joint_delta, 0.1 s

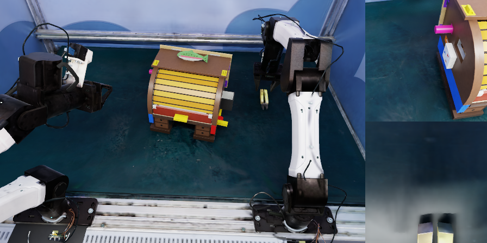R joints 1 143 129 -74 1 6, 485 -305 31, 0 -2 -100, -10 -99 2, 47. L joints -23 33 35 -27 0 -5, 237 204 223, 83 -35 -43, -35 -93 8, 54. Camera -296 -34 686, 67 3 -74, 4 -100 0

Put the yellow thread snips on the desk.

R493523520471487493501 L500500500500500500501
